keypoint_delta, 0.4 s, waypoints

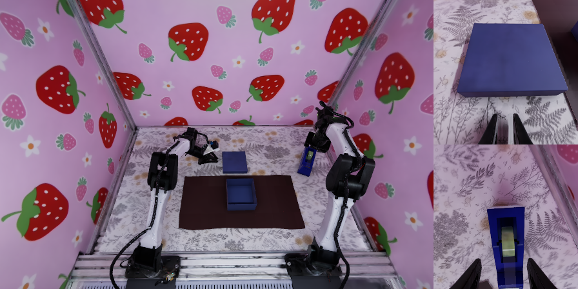R 475 759 603, 15 95 26, 88 0 -48, 51. L -10 859 605, 82 58 -2, -2 -2 -100, 16. Camera 882, 0 77 64, 100 0 0

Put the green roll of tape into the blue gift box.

R501514493503500498497500505 L500501499500500501500500501
